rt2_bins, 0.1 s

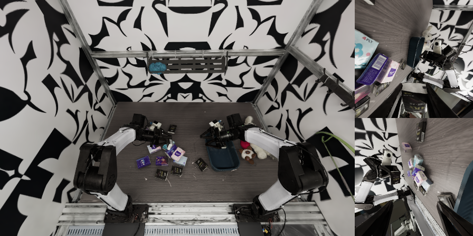R 318 -86 142, 2 89 -45, -5 -44 -89, 80. L 323 114 149, 5 -92 -38, 21 -37 91, 38. Camera -54 65 801, 63 0 -78, 0 -100 0

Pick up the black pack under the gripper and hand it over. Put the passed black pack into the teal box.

0 127 131 128 134 129 129 18 128 123 129 122 127 126 173
